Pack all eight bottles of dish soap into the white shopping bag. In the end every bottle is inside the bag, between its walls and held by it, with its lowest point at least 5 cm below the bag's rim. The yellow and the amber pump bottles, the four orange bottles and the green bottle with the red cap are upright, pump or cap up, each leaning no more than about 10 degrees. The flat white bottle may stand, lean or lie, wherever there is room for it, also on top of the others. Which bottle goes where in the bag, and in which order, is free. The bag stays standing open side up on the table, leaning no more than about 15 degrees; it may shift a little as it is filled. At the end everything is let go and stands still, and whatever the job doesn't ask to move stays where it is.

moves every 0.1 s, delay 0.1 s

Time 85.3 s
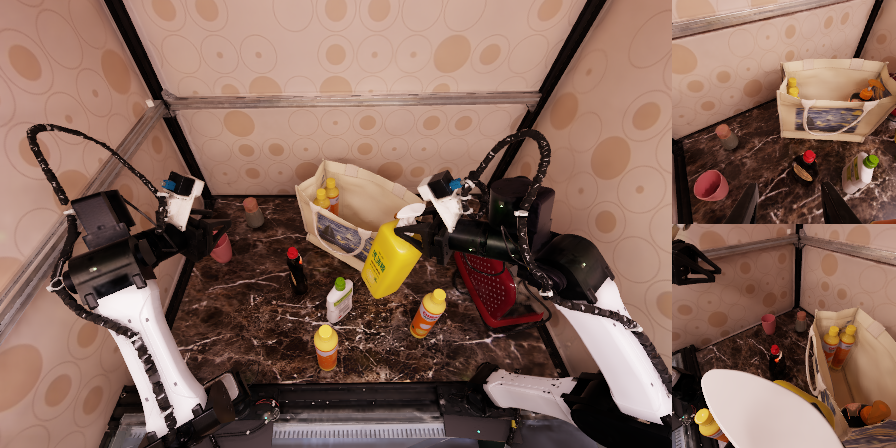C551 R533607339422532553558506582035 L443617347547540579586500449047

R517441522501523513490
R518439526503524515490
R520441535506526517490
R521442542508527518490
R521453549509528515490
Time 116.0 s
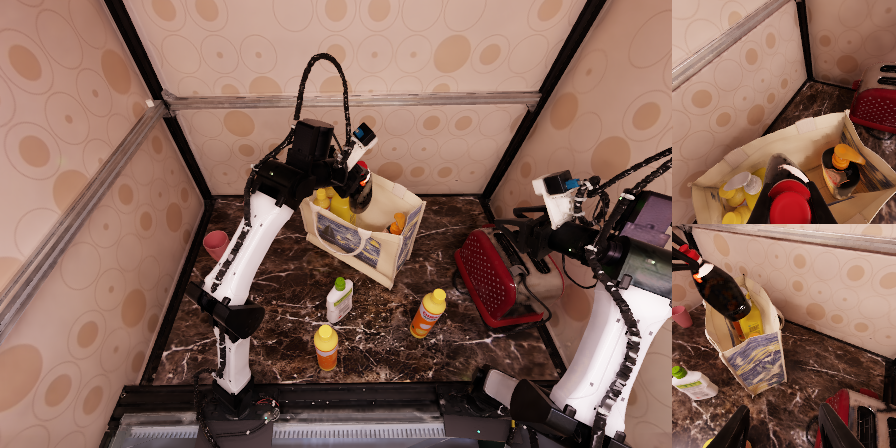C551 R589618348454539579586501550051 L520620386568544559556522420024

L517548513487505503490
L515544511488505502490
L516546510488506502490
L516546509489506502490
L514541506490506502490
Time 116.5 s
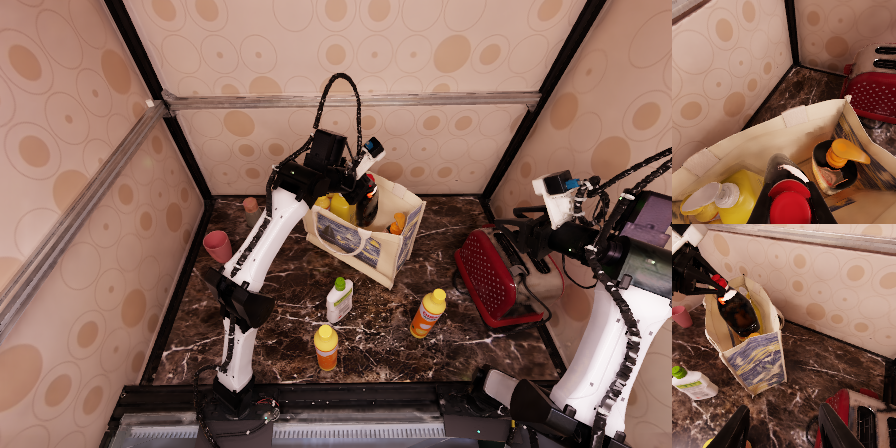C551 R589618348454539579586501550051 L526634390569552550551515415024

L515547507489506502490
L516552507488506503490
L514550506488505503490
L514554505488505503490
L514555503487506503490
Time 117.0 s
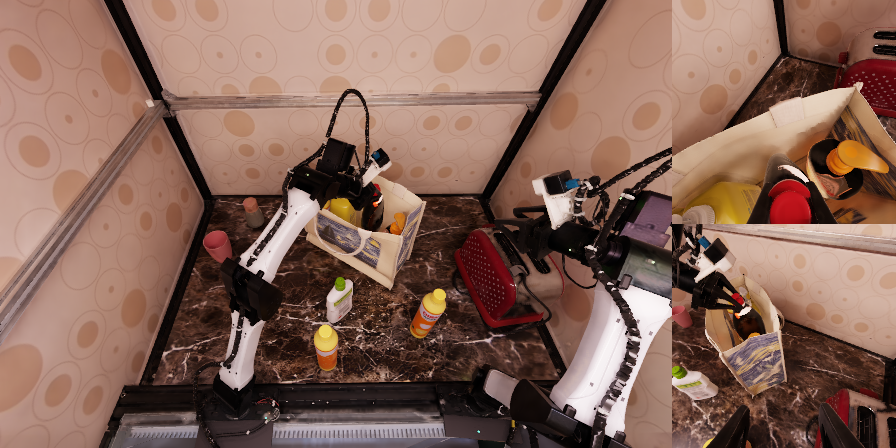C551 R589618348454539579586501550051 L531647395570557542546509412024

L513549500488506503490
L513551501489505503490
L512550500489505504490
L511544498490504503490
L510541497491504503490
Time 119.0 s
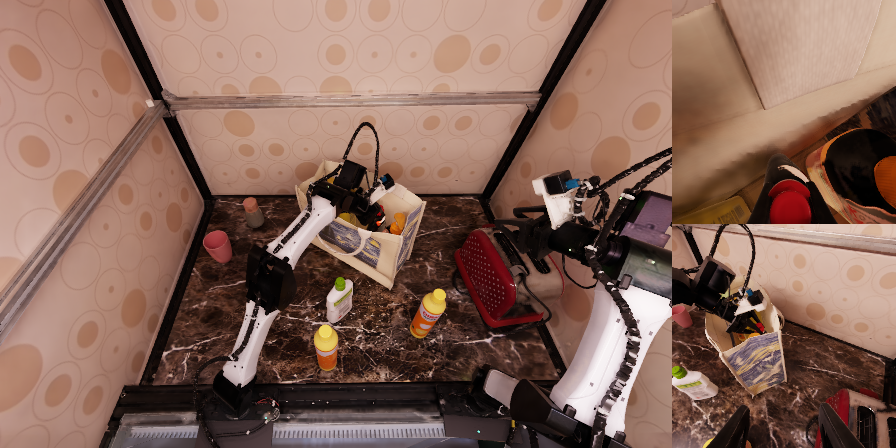C551 R589618348454539579586501550051 L537673401568565532541502409024

L503515493495502501490
L502511494496501501490
L499505496497501500490
L498500497
L498498497
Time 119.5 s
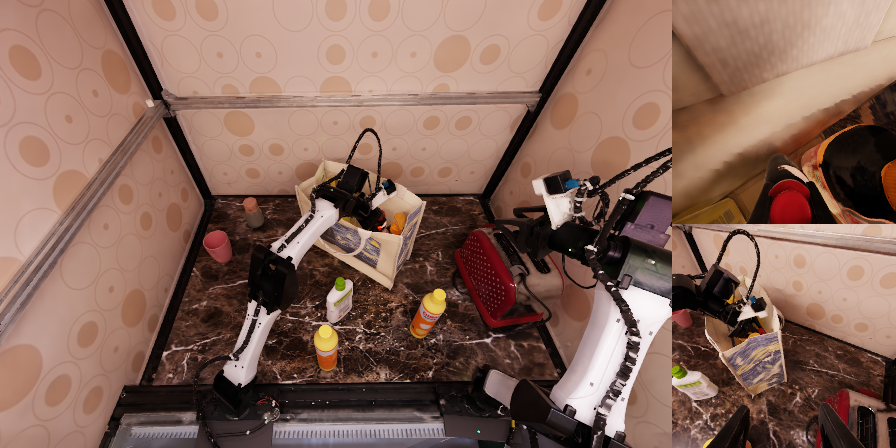C551 R589618348454539579586501550051 L539677400568567529539500408024

L498498498
L497498498
L497498499
L497499499
R500500500500500500515 L497498499499499501522
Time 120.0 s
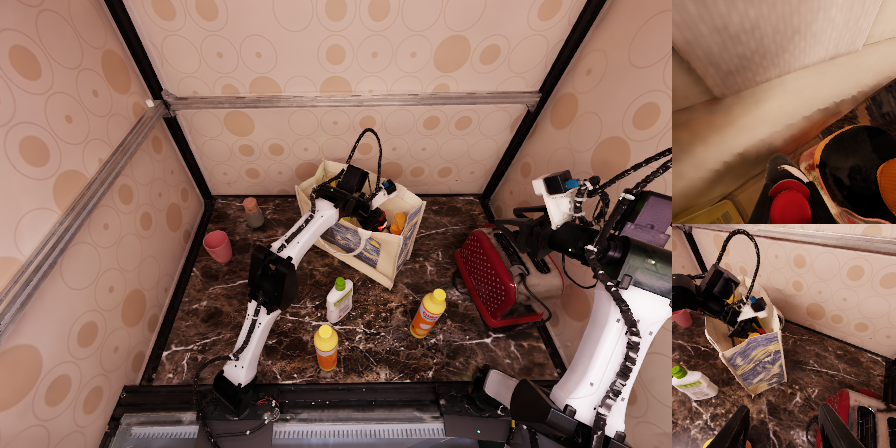C551 R589618348454539579586501550051 L539677399569567528539499408024

R500500500500500500515 L498498498499499501522
R500500500500500500508 L498498499499499501519
L496503499498498502500
L494507498497498503500
L495509497497498503500
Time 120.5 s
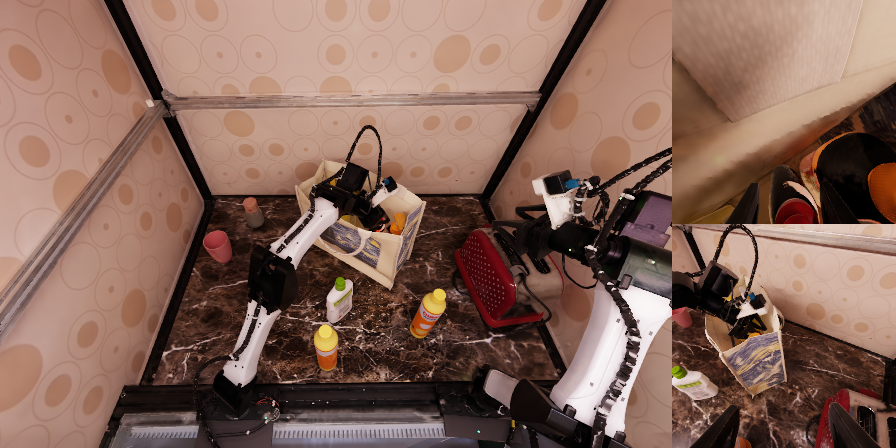C551 R589618348454539579586501550066 L540675400571565529538500408045

L495509497497498503500
R495506496499500499500 L490506497496498504500
R491511492 L485503498496497504500
R484521486497502498500 L483492498497497503500
R482525483497503497500 L482479501499497501500
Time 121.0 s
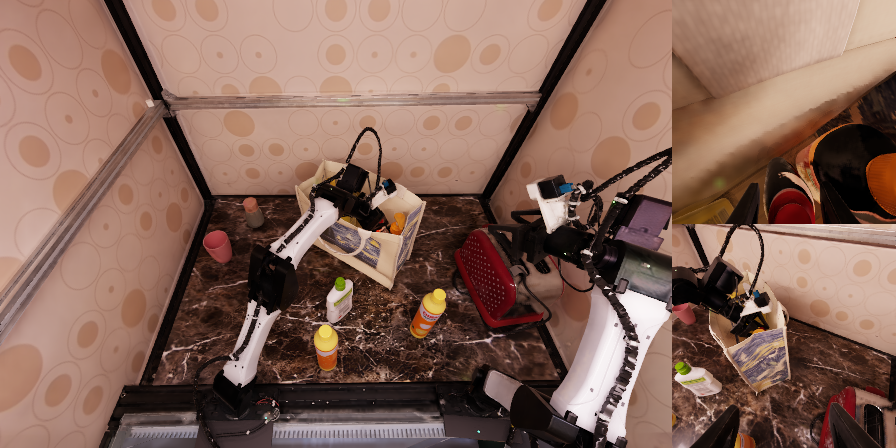C551 R586621346452541578586502552066 L538677398569568527538497408045

R489517489499504497500 L485478502501497500500
R493518491499506497500 L485473501502497499500
R492521492499506497500 L485476498501497500500
R490530491496505497500 L485476498500496500500
R491529489497506497500 L480469498501495499500
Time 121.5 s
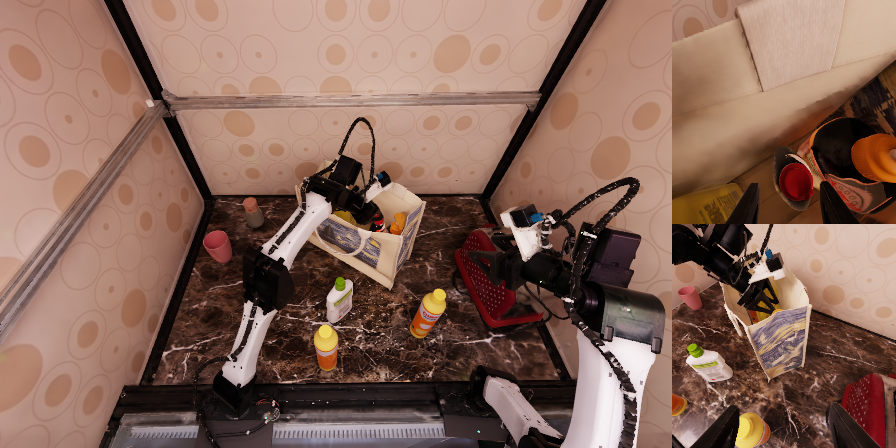C551 R576633336452547574584501554066 L533667398568567529541498409045

R494528489499508497500 L475464496501495499500
R497524491500508497500 L476466496501495499500
R499521494500508498500 L474464494502495498500
R500518496501509498500 L472468491501495498500
R499520496501508499500 L471470489500494499500
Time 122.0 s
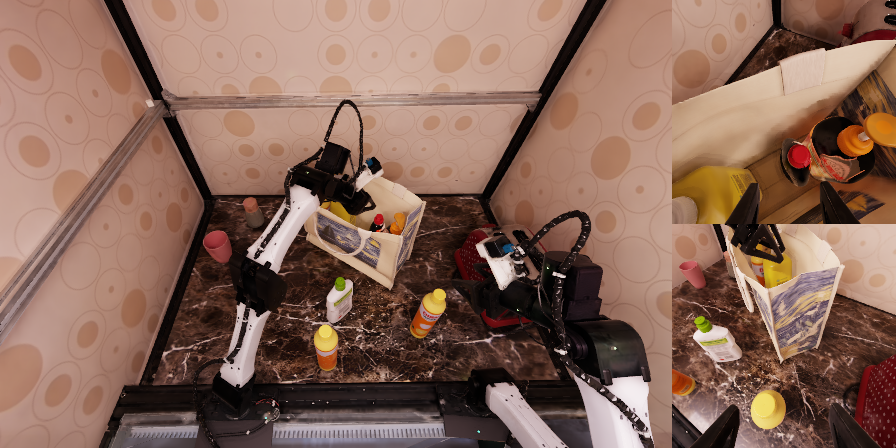C551 R570646329453553571584501554066 L524653396568564535546499411045

R500520496501508500500 L468473488500494499500
R503518498501509500500 L468478487499494499500
R502517499501508500500 L467483486498494499500
R502515500502508501500 L467484486499494499500
R502513502502508501500 L466485485499495499500
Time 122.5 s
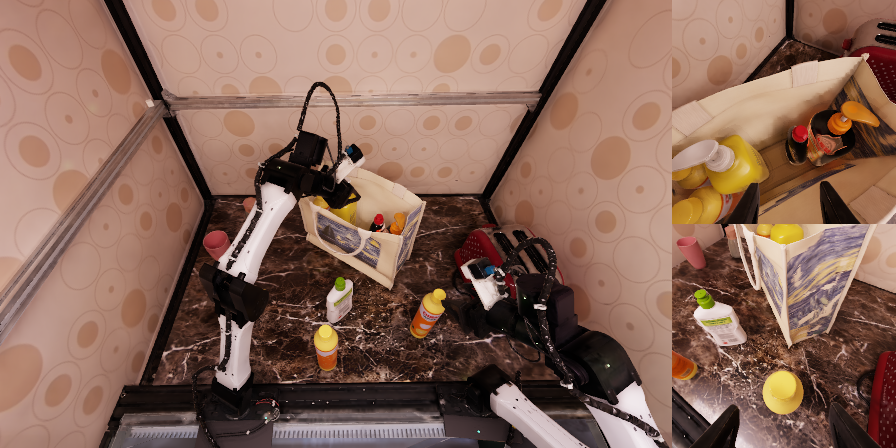C551 R567656323454557568583501556066 L513641390567561542552500415045

R503511503503508502500 L467486485499495499500
R503507505503508502500 L467487484499495498500
R503504506504507502500 L467489482499496498500
R502501506504506502500 L467491481499496498500
R502497507504506503500 L467490481500496498500
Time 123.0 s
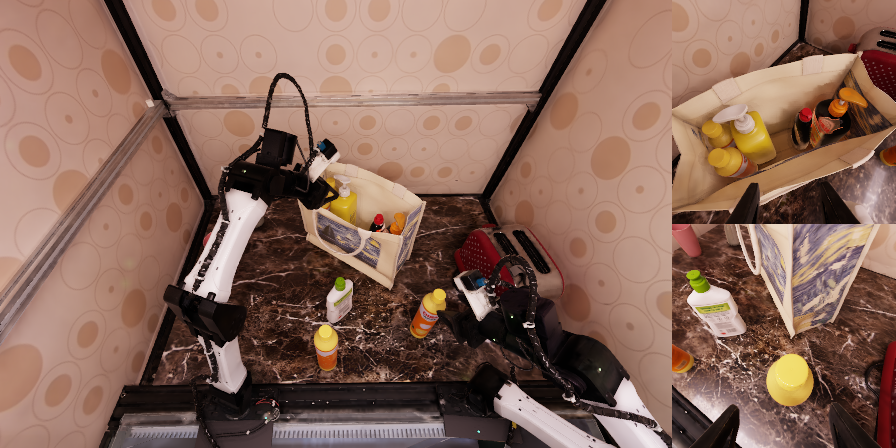C551 R566664321456559568584500554066 L496631382564558549560501420045

R502495507504505503500 L467492480500496498500
R502493507504505503500 L468494481500496498500
R501493507504504503500 L468495481501496497500
R501493506504503503500 L468496480501496497500
R501493506504503503500 L468496481501496498500
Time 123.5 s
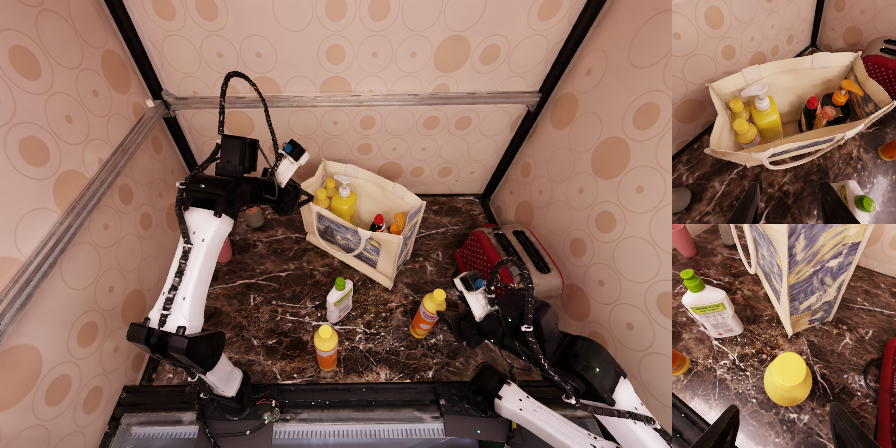C551 R567664322457559569585500553066 L483626374562555556567501426045

R501494505503502502500 L469495481502496498500
R501495504502502501500 L469497480502496498500
R501498502 L469500480501496498500
R500499501 L469499480501496498500
L469499480501496497500
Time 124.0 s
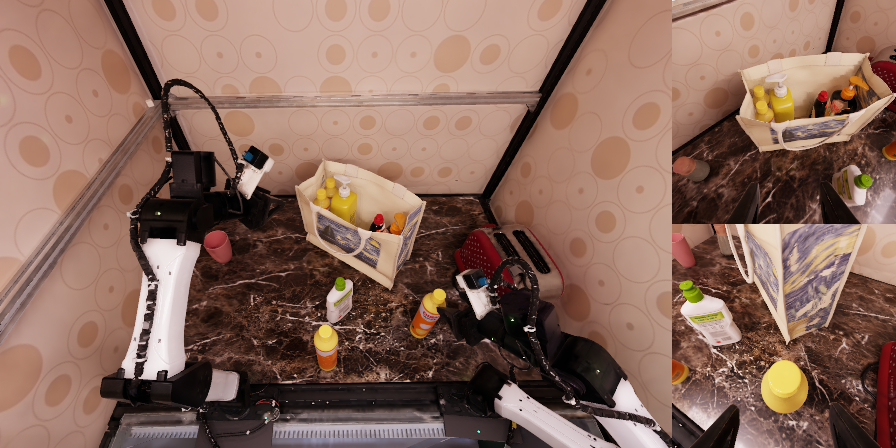C551 R567663323458556572586501550066 L467621364557550566575502434045

L470501479500497497500
L471502479501497497500
L474502480501497497500
L479503482501498497500
L487504489
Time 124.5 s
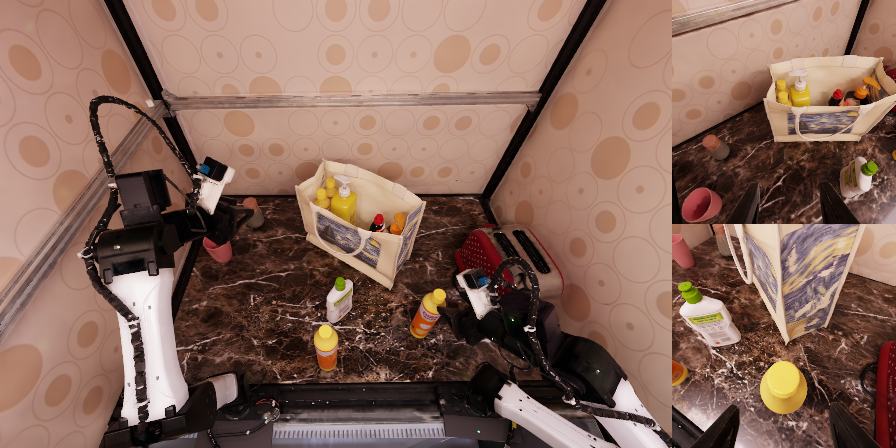C551 R567662323458555572587501550066 L452617353548544576583503445045

L490505492499501497500
L491507495499501497500
L490507495499500497500
L492505495
L494504497499501498500
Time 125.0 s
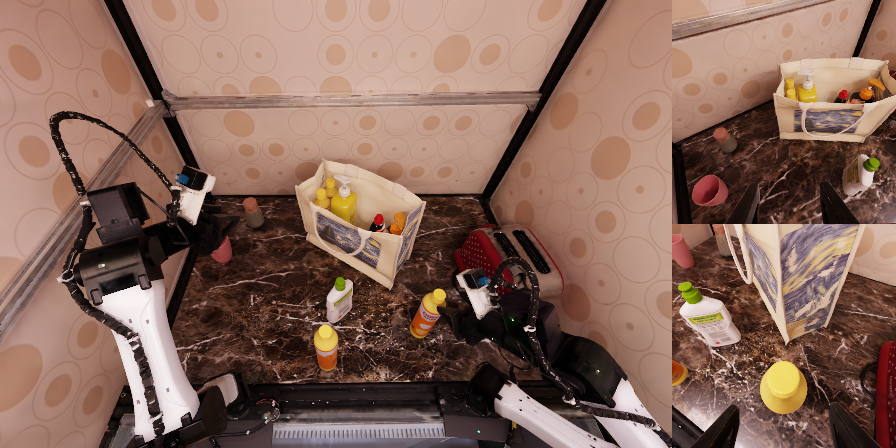C551 R567662323458555572587501550066 L447616349546541579586502449045

L496505500
L496504500499501499500
L495503499500501499500
L493502498500501498500
L494503499500501498500
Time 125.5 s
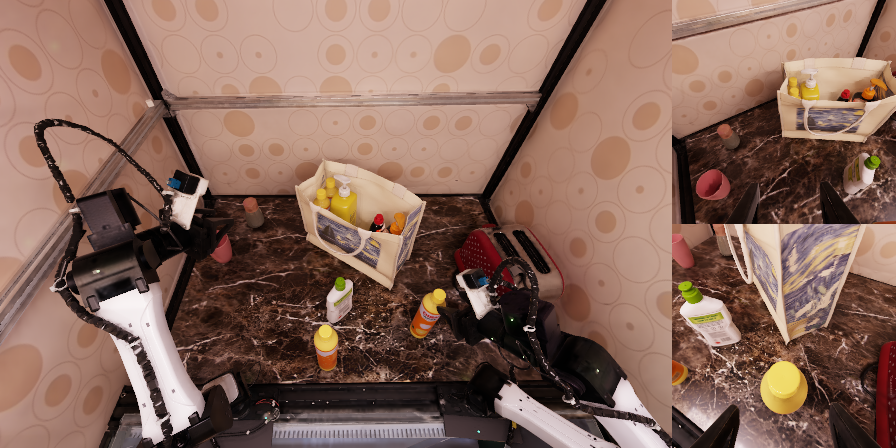C551 R567663323458556572586501550066 L444616347544541580587502451045

L498503501
L500503503500503499500
L500504503499503499500
L500504504499503499500
L499505505499502498500
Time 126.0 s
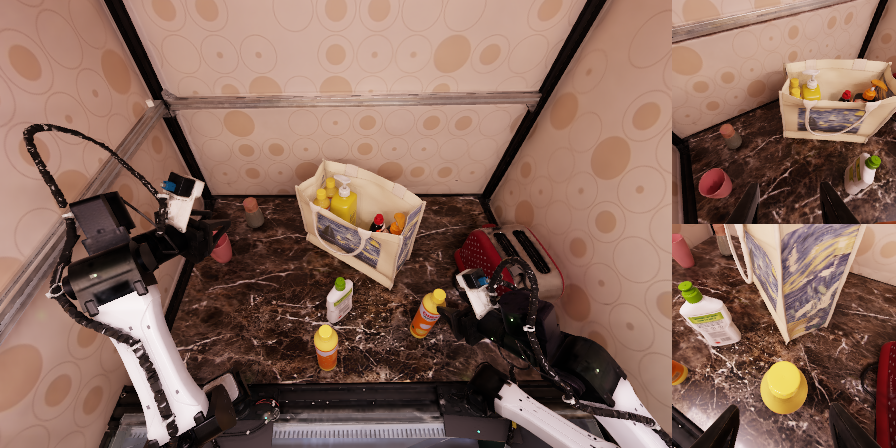C551 R567663323458556572586501550066 L444616346544540580587502451045

L498504505
L498504505
L498503504
L499502503
hold
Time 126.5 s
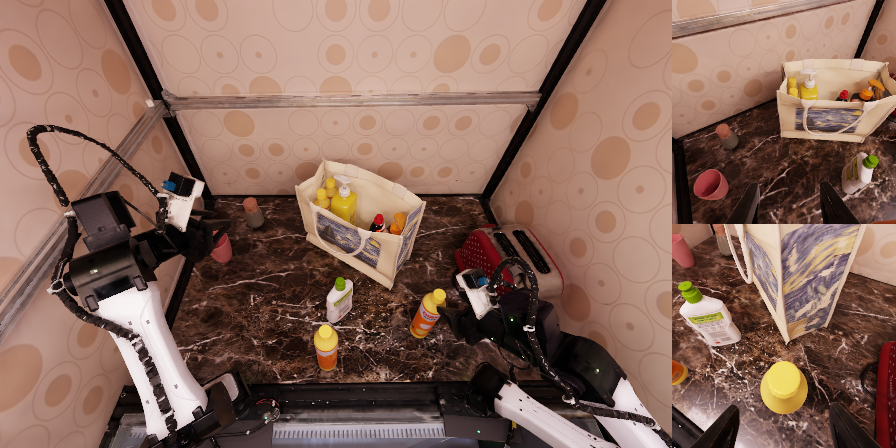C551 R567663323458556572586501550066 L444617347546540579586500449045

hold
hold
hold
hold
hold
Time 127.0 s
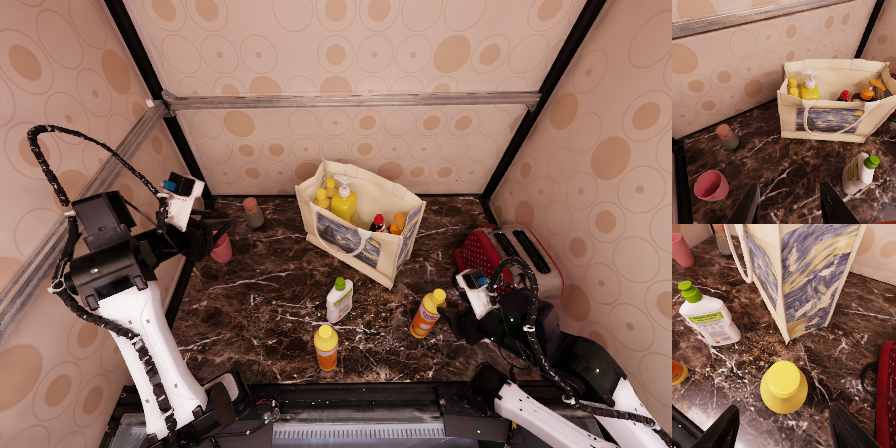C551 R567663323458556572586501550066 L443617347546540579586501449045

hold
R497504505
R494509509
R491513513
R490515515
R490512515
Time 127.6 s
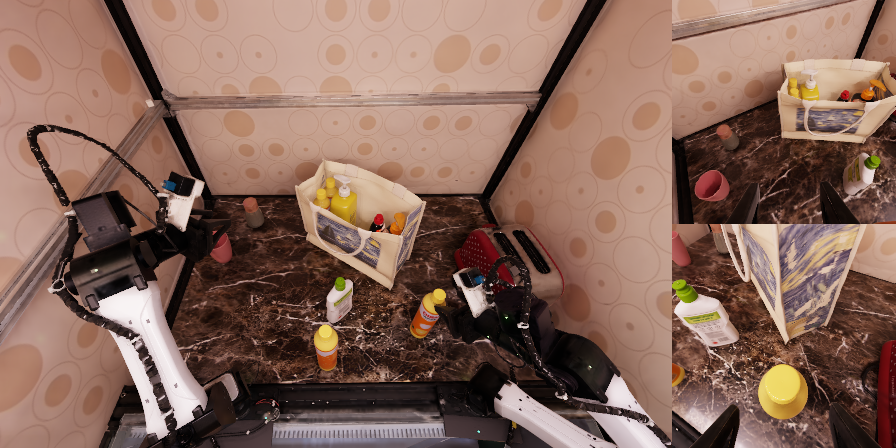C551 R566666325460557571587501549066 L443617347546540579586501449045

R491508513502498501500
R491505511503498501500
R492505510503498501500
R492506509502498501500
R493507510
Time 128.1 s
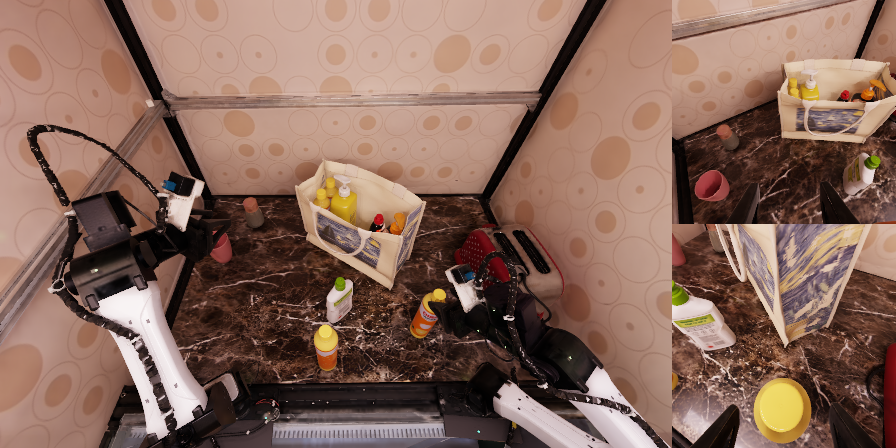C551 R564668329459557572587501549066 L443617347546540579586501449045

R493507509
R495506507
R496504504
R497503503
R497503503
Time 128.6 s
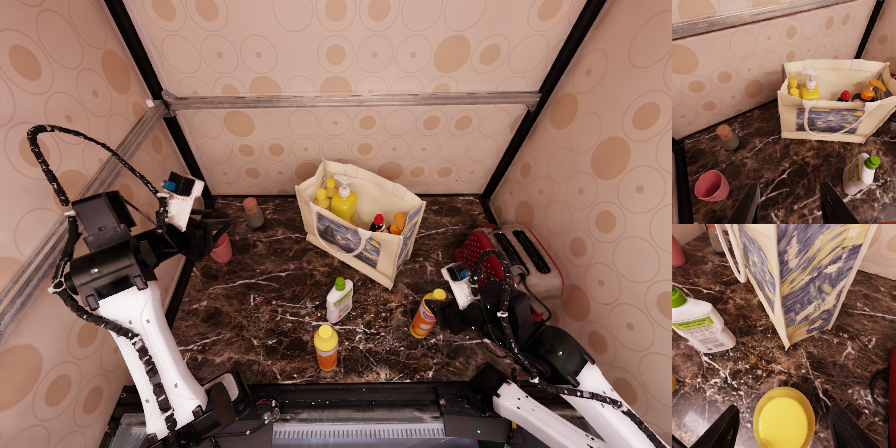C551 R563669330459557571587501549066 L443617347546540579586501450045

R498503503
R498504502
R498503502
R498501501
hold
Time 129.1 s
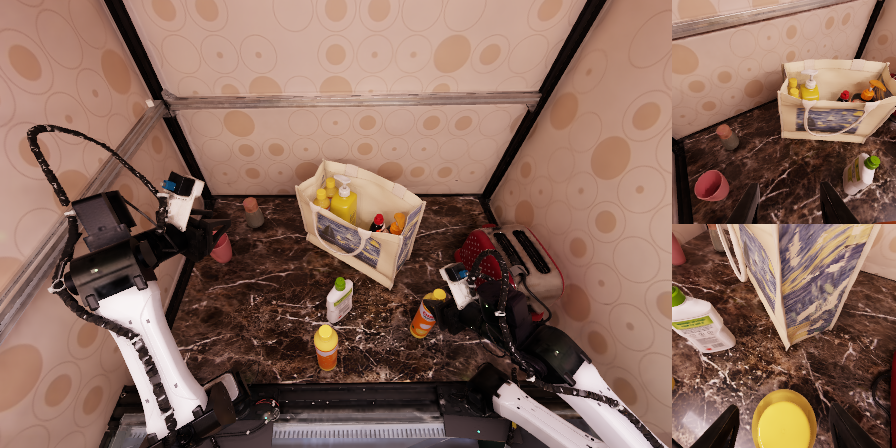C551 R562670331458556571587501550066 L443617347546540579586501450045

hold
hold
hold
hold
R501500499500500500460
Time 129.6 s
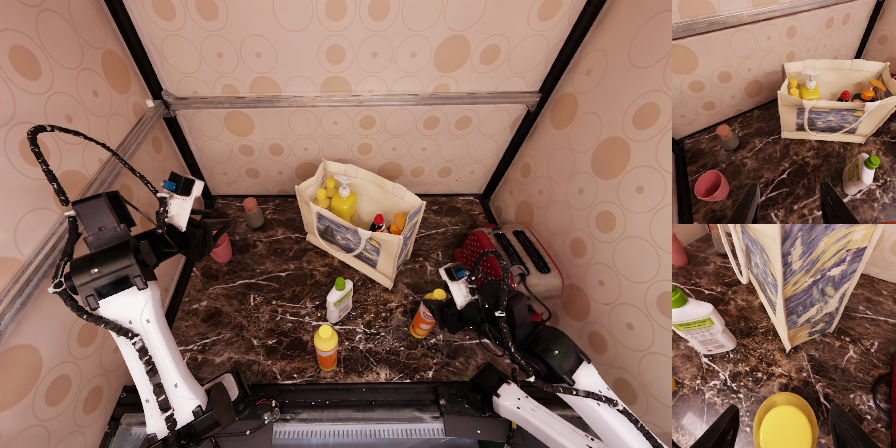C551 R562670331458556572586501550066 L443617347546540579586501450045

R501500499500500500460
R501500499500500500460
R501500499500500500469
R501500499500500500470
R500500499500500500470
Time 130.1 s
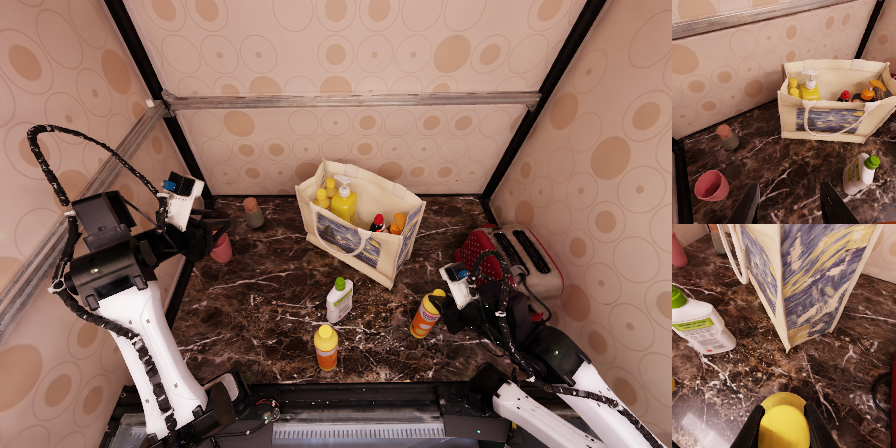C551 R562670331458556572586501550030 L443617347546540579586501450045

hold
R498491503503500502490
R496482507506501504490
R495482507506501504490
R495483507506500504490
R495483507505500504490
R495483507505500504490
R495483507505500504490
R495482507506500504490
R496483506505500504490
R496483505505500504490
R497483505505500504490
R497483504506500504490
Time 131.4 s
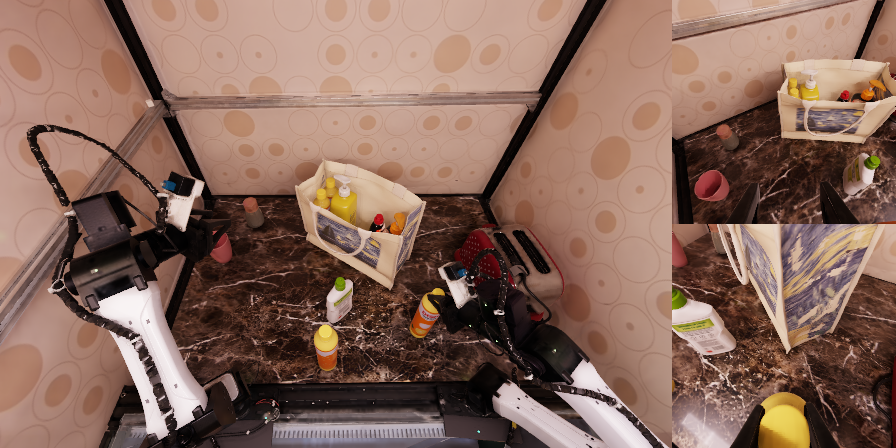C551 R562670332458556571586501550030 L443617347546540579586501450045

R498484504506500504490
R498485503506501504490
R499487503505501503490
R499491502503501502490
R500495501
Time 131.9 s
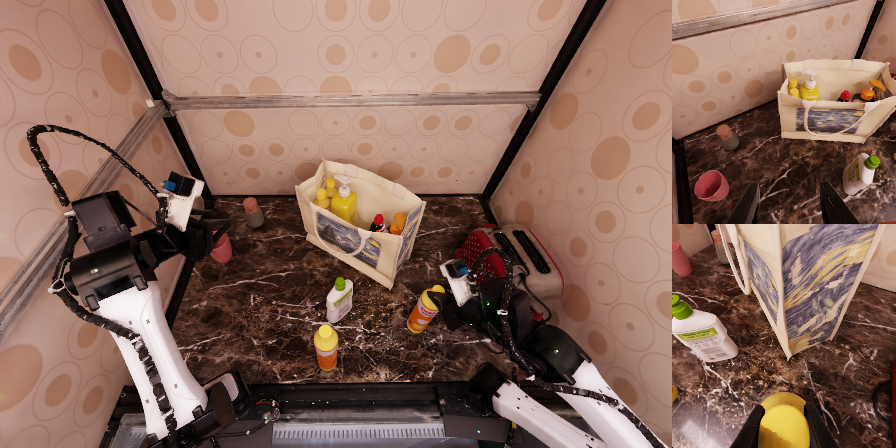C551 R561666333456551574586501551030 L443617347546540579586501450045

hold
hold
R501502499
hold
R500495499497500498490
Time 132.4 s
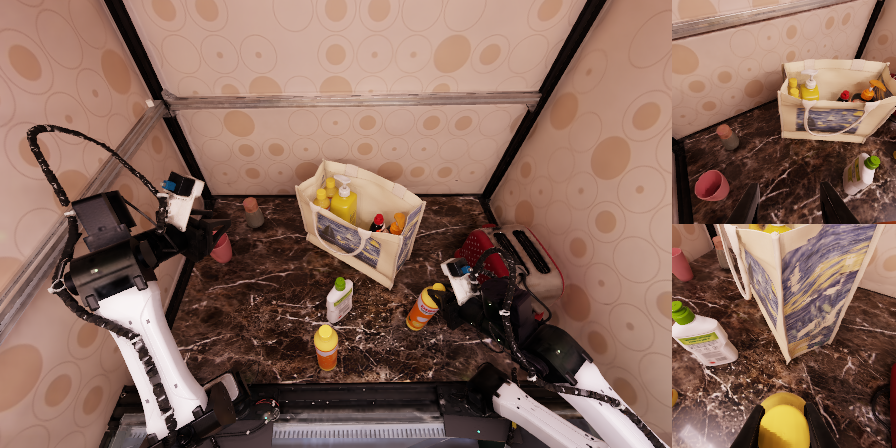C551 R561665333456551574586501550030 L443617347546540579586501450045

R499488499495499497490
R496474500493499496490
R493467501492498496490
R490460500493498497490
R488458499493497498490
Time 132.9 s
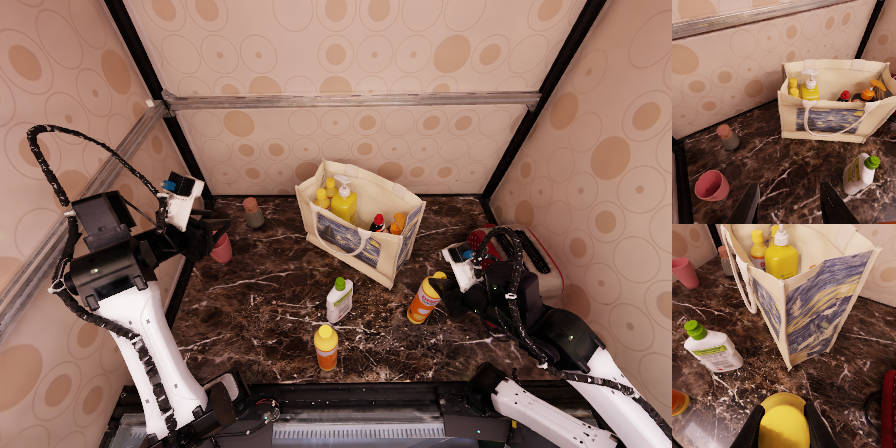C551 R558649335455552573586501552030 L443617347546540579586501450045

R486456498494497499490
R486456499494497500490
R485457499495497501490
R484459500496497502490
R483459500497496504490
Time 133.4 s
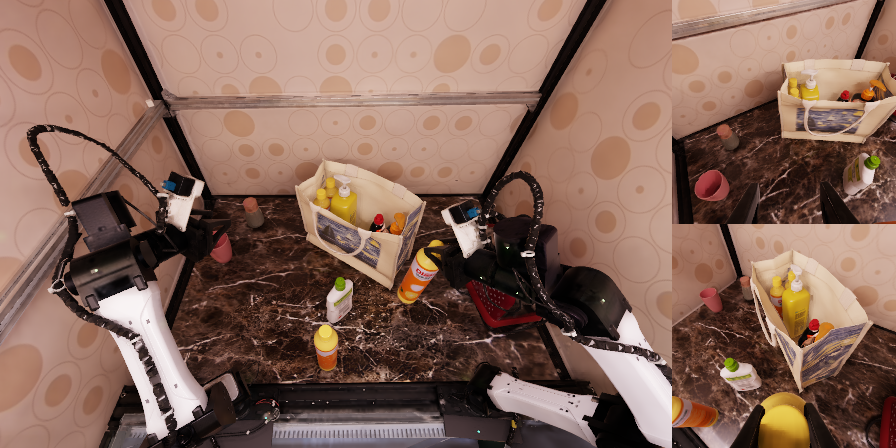C551 R549624338449548571583505556030 L443617347546540579586501450045

R482457500498496505490
R480456503500496506490
R476456505501495507490
R476456512504495508490
R475455517506495509490
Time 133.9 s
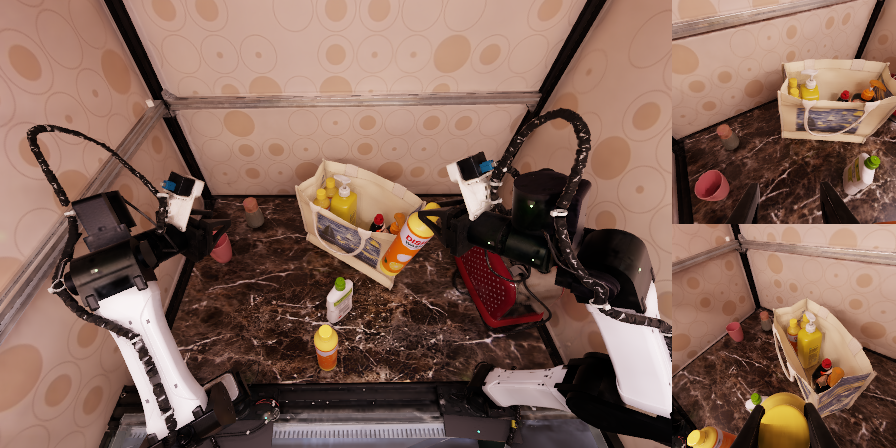C551 R542601340441536572580510560030 L443617347546540579586501450045

R476458529510496508490
R477460539513497507490
R482474547513500503490
R484483549513501501490
R487489545512501500490
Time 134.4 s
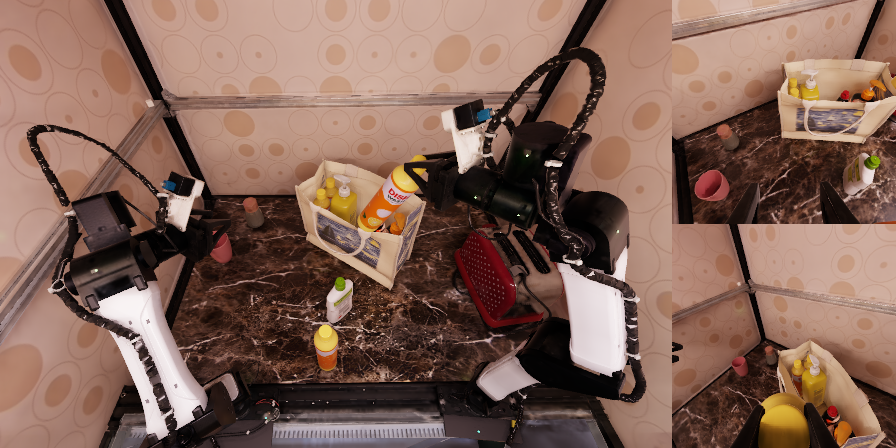C551 R535585353438521576578510561030 L443617347546540579586501450045

R489498541509501499490
R489507540506501498490
R488515541504501496490
R489514532503500497490
R489518528501499497490
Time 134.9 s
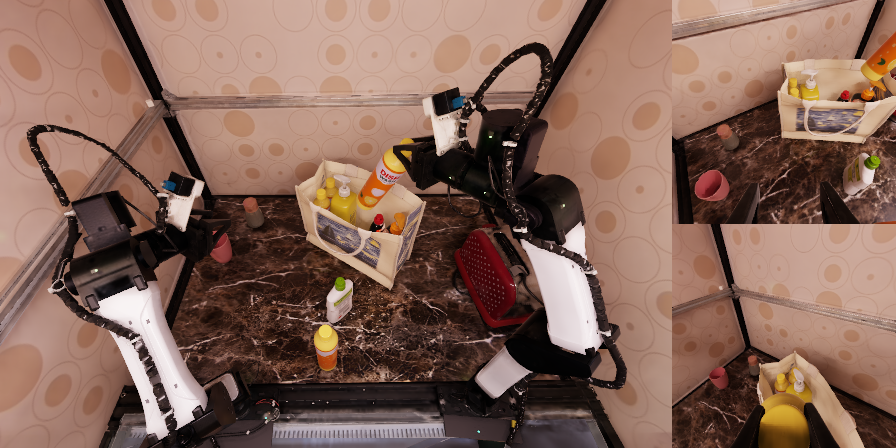C551 R532590369443520580582504557030 L443617347546540579586501450045

R491519523500499497490
R492517521
R493515521501499498490
R494510516
R496505511502498500490
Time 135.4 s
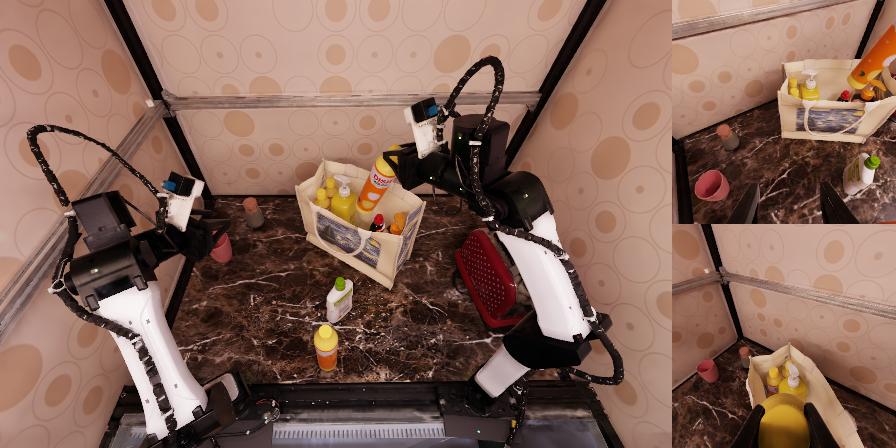C551 R530598376446526580583502556030 L443617347546540579586501450045

R496505509502498500490
R496507509501498499490
R497508508
R498508509500499499490
R497510509
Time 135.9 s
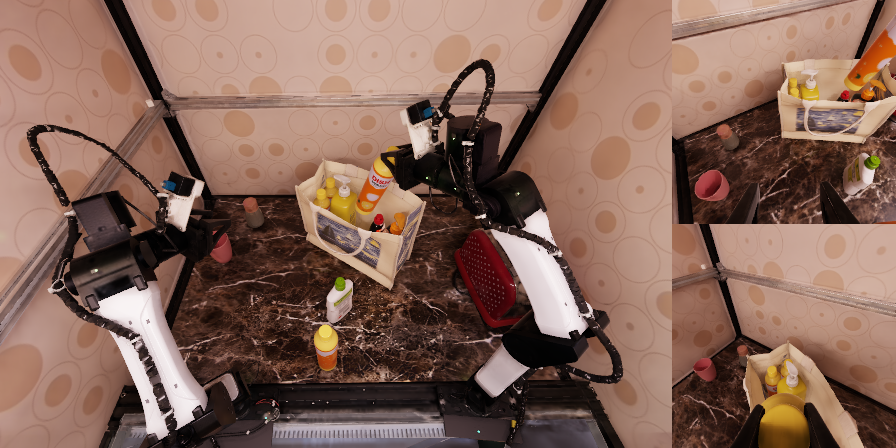C551 R529601378446527579583502556030 L443617347546540579586501450045

R498509508500499499490
R498508508
R499506507
R499503506
R499503505
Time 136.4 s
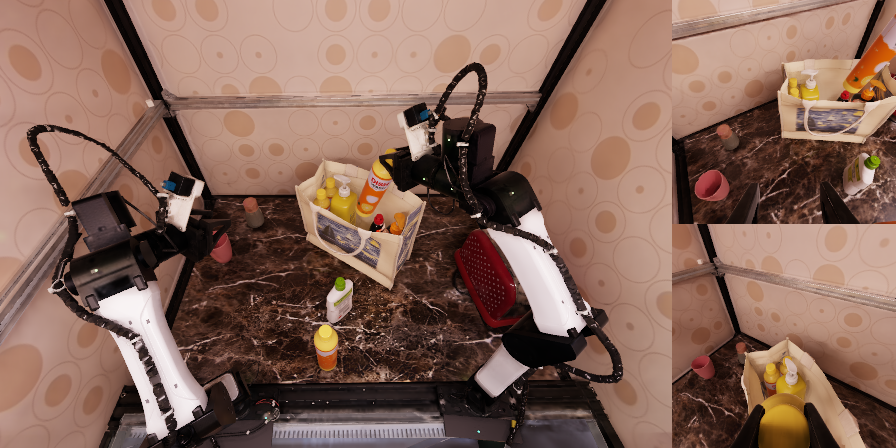C551 R529602379446529579583502556030 L443617347546540579586501450045

R498503505
R498503505
R499501504
R499498502
R499497500
R499498500
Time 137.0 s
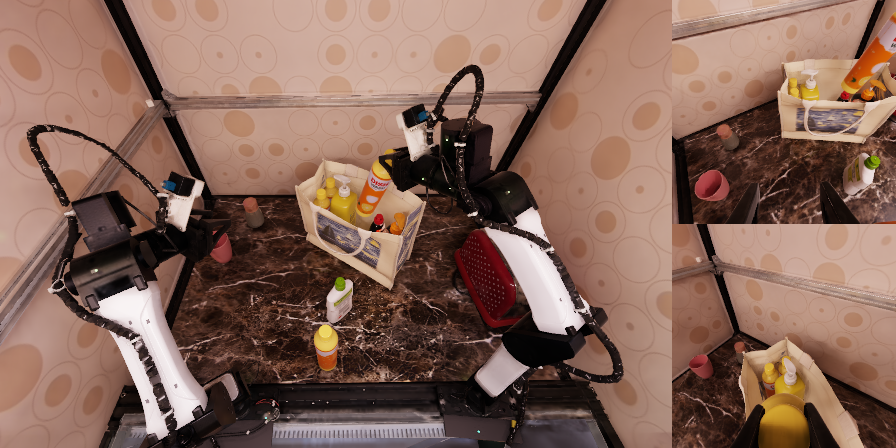C551 R529603380446528579583501556030 L443617347546540579586501450045

hold
hold
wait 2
R499501503
R498502508501501501490
R495514515500501500490
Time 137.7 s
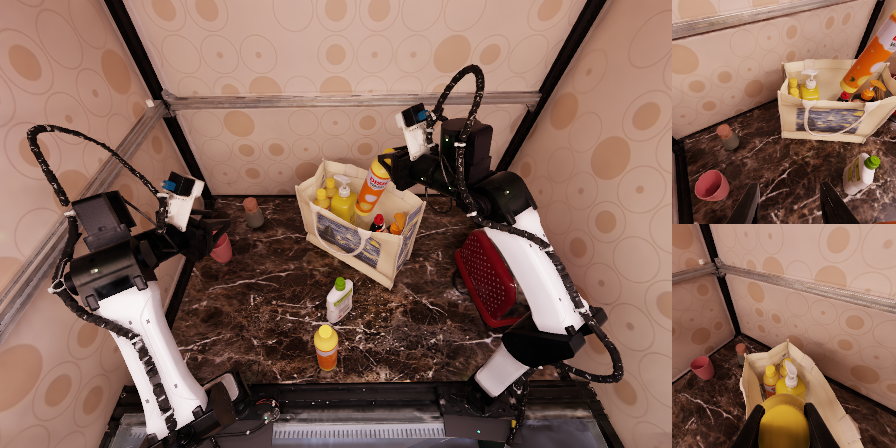C551 R529603380445528579582501557030 L443617347546540579586501450045

R493526522498502499490
R492536525496502498490
R492537526495502498490
R492529524497502498490
R492529525497502498490
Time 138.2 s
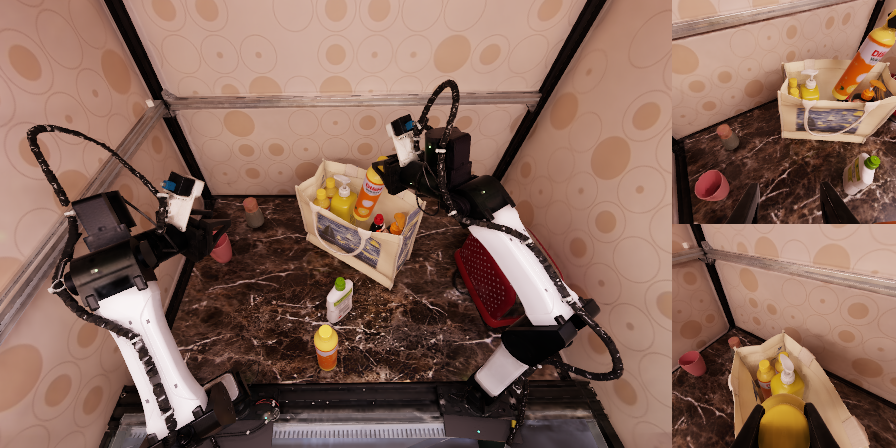C551 R527614387447533579583502555030 L443617347546540579586501450045

R492531525497502498490
R494529522497503498490
R495534524497503497490
R496537524496503497490
R498533522497503497490
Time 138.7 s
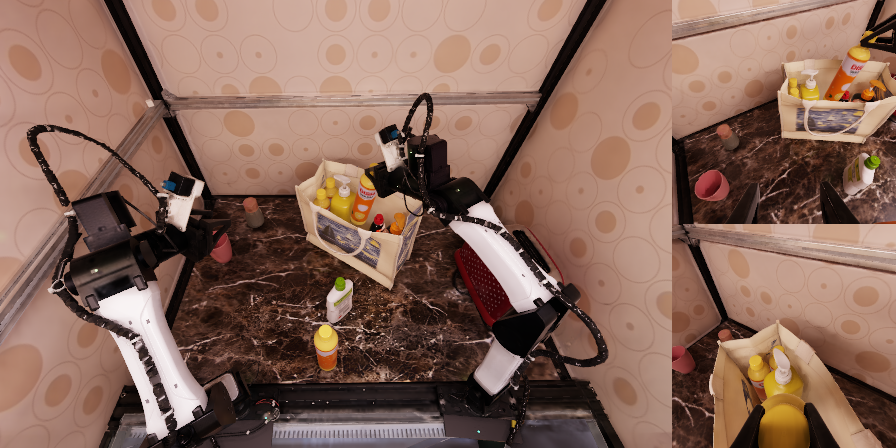C551 R524626395450537578584502554030 L443617347546540579586501450045

R499535523497503496490
R499538523497503496490
R500533520497503496490
R501538520497503496490
R501541520496504495490
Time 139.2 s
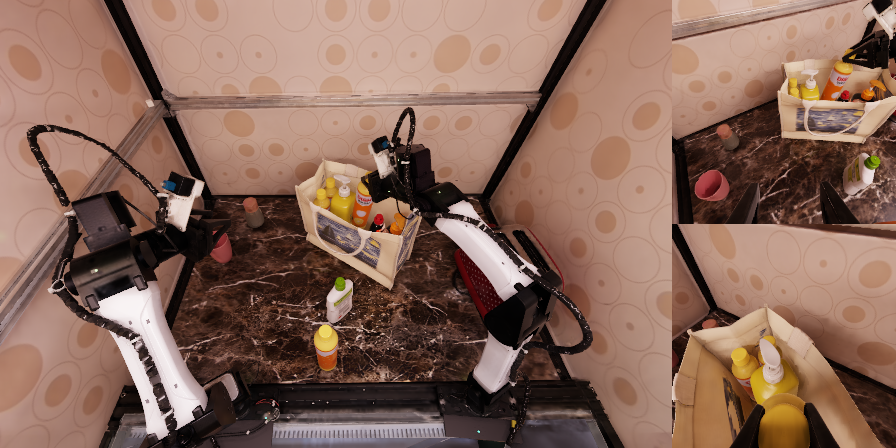C551 R524640403453543577585501552030 L443617347546540579586501450045

R502537518497504496490
R502539519496504496490
R502539517496504496490
R503534515496503496490
R502532512496503496490
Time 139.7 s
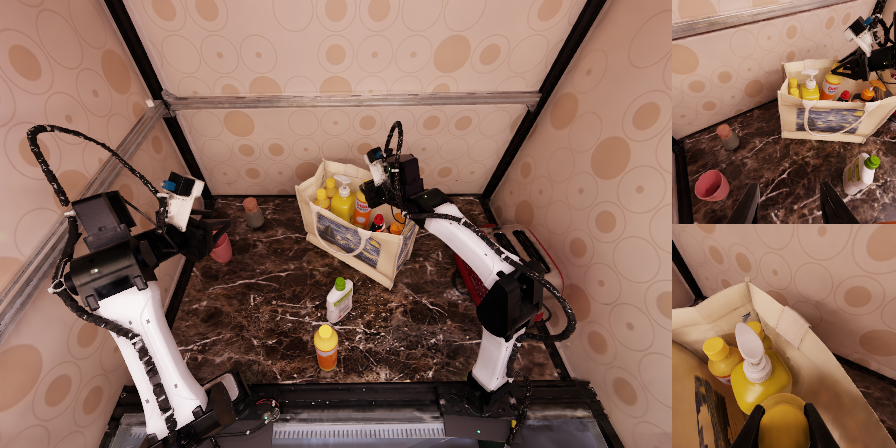C551 R524654409457547577587500550030 L443617347546540579586501450045

R502529509496503497490
R502526507496503497490
R502525506496503498490
R502520505496503498490
R502520503496503498490
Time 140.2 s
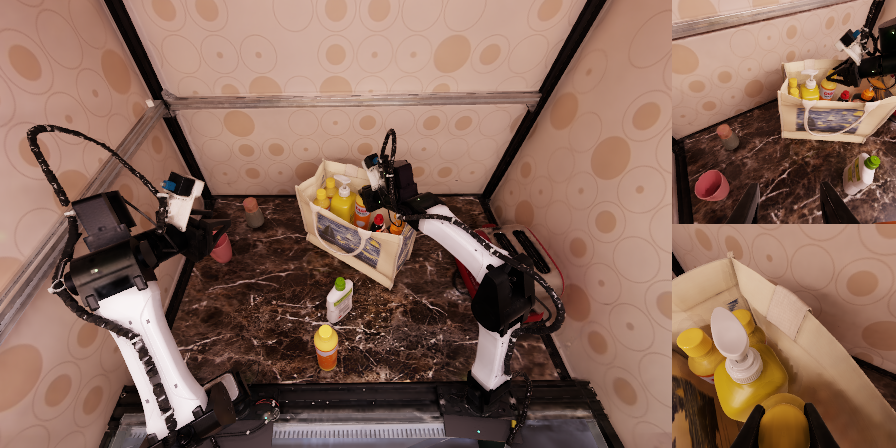C551 R524660412458549576587499549030 L443617347546540579586501450045

R502519503496502498490
R502519502496502498490
R502521502495502497490
R502522502495502497490
R502521502495502497490
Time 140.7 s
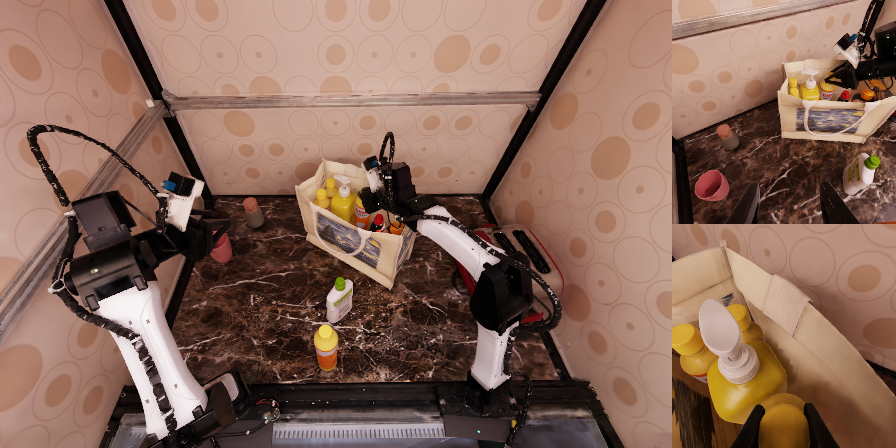C551 R523663413459550576588499548030 L443617347546540579586501450045

R502518501495502498490
R502515500496502498490
R503513500496502498490
R503513500496502498490
R503513500496502498490
R503512499496502498490
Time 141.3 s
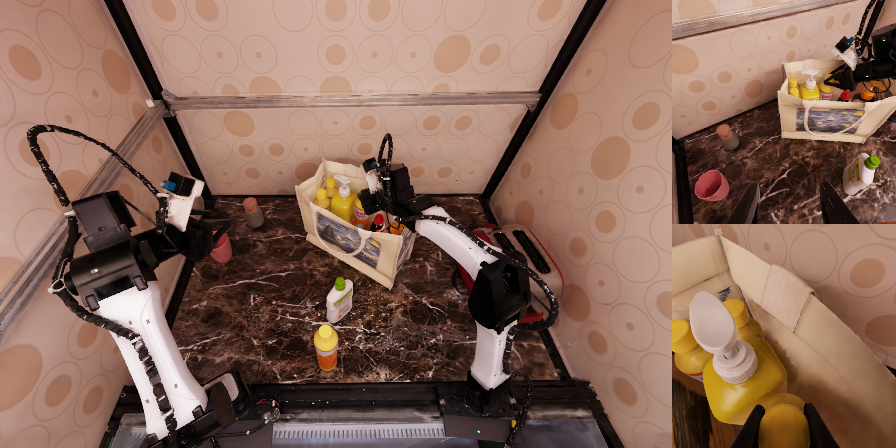C551 R523665413459551576588499548030 L443617347546540579586501450045

R503510499497502498490
R503507498497502499490
R503505498498501499490
R502505498
R501504498
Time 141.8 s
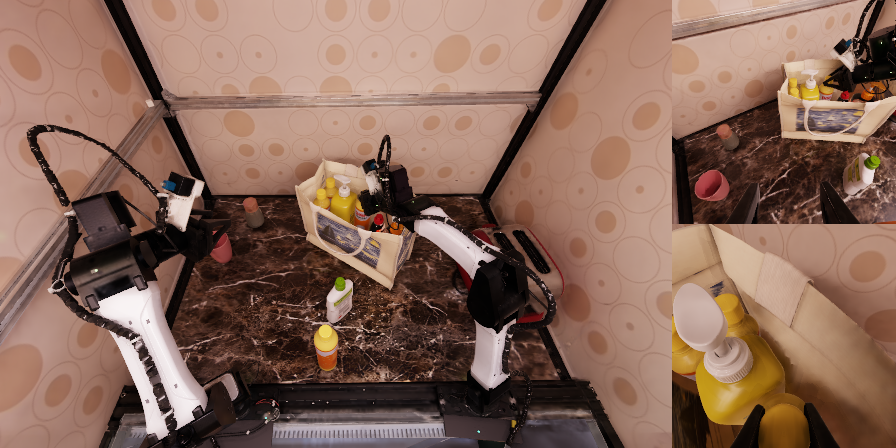C551 R524667413461552576588499547030 L443617347546540579586501450045

R501503498
R500502499
hold
hold
hold
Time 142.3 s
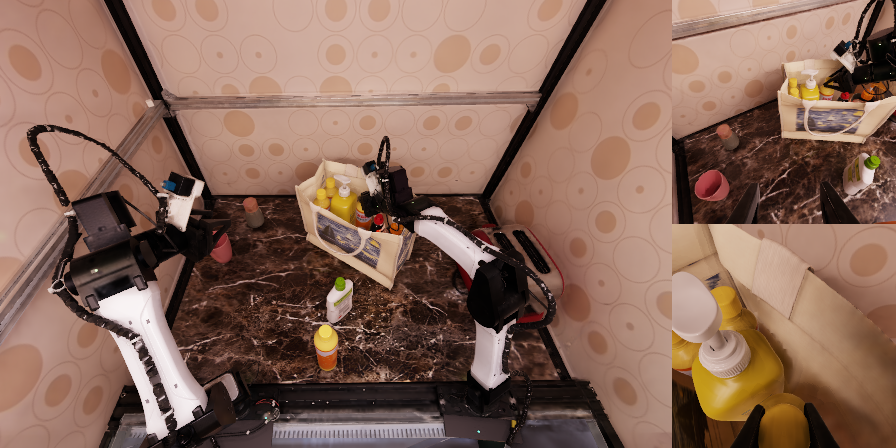C551 R524668413461554575589499546030 L443617347546540579586501450045

hold
R500499499500500500518
R499499499500500500518
R499499499500500500515
R501506496497500498500
R503510494495500497500
R503511494494500497500
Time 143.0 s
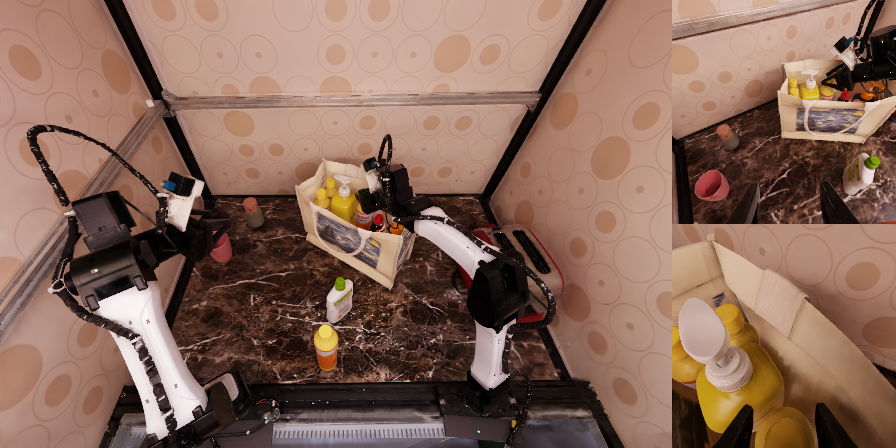C551 R523665415460549578589499546046 L443617347546540579586501450045

R504511488493499496500
R505509482492499496500
R505499478493498496500
R505489475495498497500
R502479471496497497500
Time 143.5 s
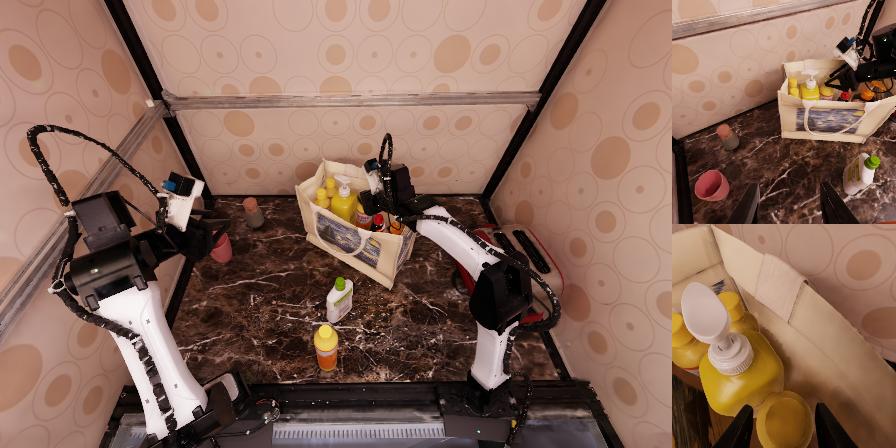C551 R525664411461553575589499546046 L443617347546540579586501450045

R497474467497495497500
R492469460497494497500
R491468454497493497500
R491476452496492496500
R491483453496492496500
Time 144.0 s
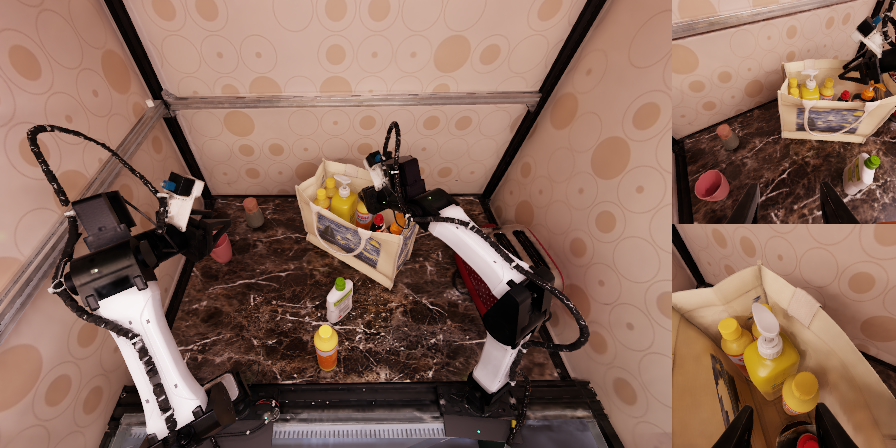C551 R523648399457552574586499551046 L443617347546540579586501450045

R492491456496493495500
R491499456495492495500
R490502455495492495500
R490505454496492495500
R490513453495492495500
